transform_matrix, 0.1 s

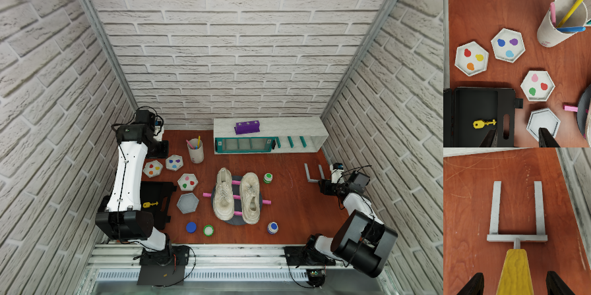R 295 -447 88, 69 -6 -72, -10 -100 -1, 54. L 332 318 280, 40 0 -92, 1 -100 0, 38. Camera -117 65 879, 63 0 -78, 0 -100 0
right matrix: 0.719 -0.096 0.688 0.295 -0.076 -0.995 -0.059 -0.447 0.691 -0.010 -0.723 0.088; gripper: 0.054
left matrix: 0.916 0.008 0.400 0.332 0.008 -1.000 0.004 0.318 0.400 0.000 -0.916 0.280; gripper: 0.038

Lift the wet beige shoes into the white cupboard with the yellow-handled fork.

right matrix: 0.718 -0.112 0.687 0.298 -0.081 -0.994 -0.078 -0.450 0.692 0.001 -0.722 0.087; gripper: 0.051
left matrix: 0.917 0.008 0.400 0.331 0.008 -1.000 0.004 0.318 0.400 0.000 -0.917 0.280
